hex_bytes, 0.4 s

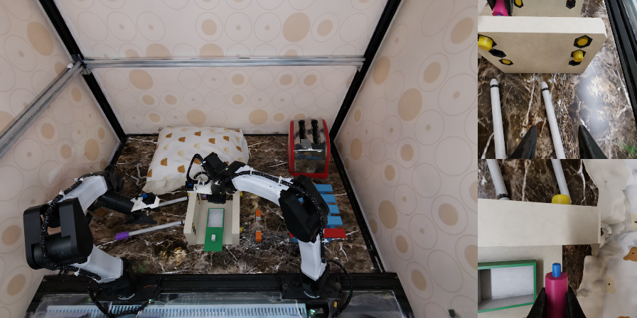R -107 759 452, -39 90 21, 1 -23 97, 19. L -303 752 361, 71 71 -2, -2 -1 -100, 40. Camera 866, 0 76 64, 100 0 0

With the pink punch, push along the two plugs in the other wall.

7ED7F47F080380E7FBECE800800800800800800948
